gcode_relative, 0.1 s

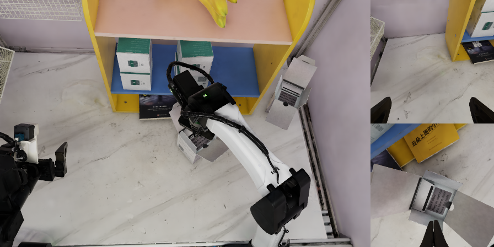R 345 -129 190, 26 -13 -96, -53 -85 -2, 0. L 272 277 236, 88 -8 -46, -12 -99 -5, 94. Camera -4 -15 950, 42 -8 -90, -3 -100 8

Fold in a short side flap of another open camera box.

T1 G91 G1 X0.0 Y0.0 Z0.0 A0.1 B0.0 C0.2 S0.0
T2 G91 G1 X-1.8 Y3.0 Z-0.3 A-0.3 B0.1 C0.0 S94.0
